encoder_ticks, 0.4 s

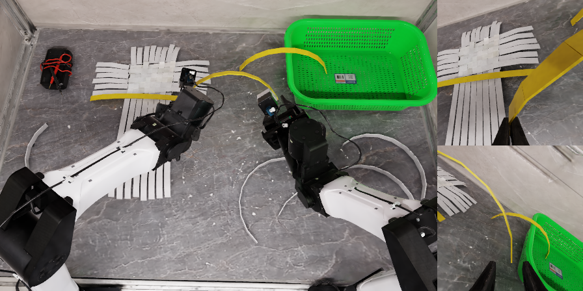R joints 27 93 36 40 15 -26, 418 -143 149, 94 19 -27, 30 -82 48, 28. L joints -37 107 73 -20 -29 -16, 419 85 114, 71 7 -70, -12 -97 -21, 1. Camera 4 -2 859, 40 -1 -92, 0 -100 1
2350,3101,2455,2506,2217,1757,28,1623,3263,2878,1822,1722,1871,1

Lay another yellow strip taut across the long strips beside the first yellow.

2321,3187,2513,2543,2178,1742,27,1623,3263,2878,1822,1722,1871,0
